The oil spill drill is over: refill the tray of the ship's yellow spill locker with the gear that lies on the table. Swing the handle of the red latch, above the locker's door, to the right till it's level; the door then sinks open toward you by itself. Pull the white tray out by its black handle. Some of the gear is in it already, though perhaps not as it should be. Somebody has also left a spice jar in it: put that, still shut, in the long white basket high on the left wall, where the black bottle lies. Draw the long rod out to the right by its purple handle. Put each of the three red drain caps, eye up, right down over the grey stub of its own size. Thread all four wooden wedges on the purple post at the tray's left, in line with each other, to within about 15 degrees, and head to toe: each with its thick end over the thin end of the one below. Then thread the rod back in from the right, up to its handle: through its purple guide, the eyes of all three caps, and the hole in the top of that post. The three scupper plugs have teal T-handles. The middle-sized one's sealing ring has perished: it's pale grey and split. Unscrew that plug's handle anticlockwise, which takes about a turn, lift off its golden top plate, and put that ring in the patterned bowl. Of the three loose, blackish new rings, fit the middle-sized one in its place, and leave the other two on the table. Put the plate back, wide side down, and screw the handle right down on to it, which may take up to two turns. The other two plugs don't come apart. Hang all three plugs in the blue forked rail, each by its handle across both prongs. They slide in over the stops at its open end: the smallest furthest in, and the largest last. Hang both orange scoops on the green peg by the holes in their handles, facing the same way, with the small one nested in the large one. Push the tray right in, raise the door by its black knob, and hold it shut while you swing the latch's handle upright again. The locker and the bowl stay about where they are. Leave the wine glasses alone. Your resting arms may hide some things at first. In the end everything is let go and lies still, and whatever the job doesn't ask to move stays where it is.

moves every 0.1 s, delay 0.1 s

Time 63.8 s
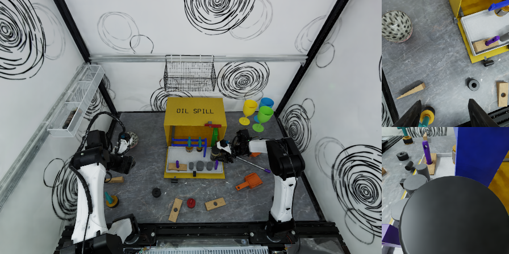C551 R534714371409542500501501600046 L434669337518587545594497467060

R517477492 L542488504513520486506
R523475494 L546486504515522485506
R526472498 L547485505516522484506
R527471500503499501490 L546484505516522484500
R534471500 L546482505516522484500
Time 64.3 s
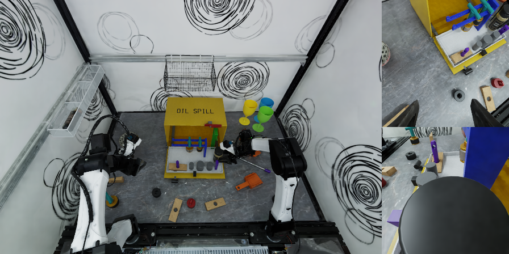C551 R538712368410542495496504600046 L448666338541576551584490447067

R540472500500502500490 L545481505517522484500
R537465493500503500490 L544482504516522485505
R523456482 L543481503516521485505
R511457481 L533483503514516488500
R496453481503498500490 L530483503513515488500
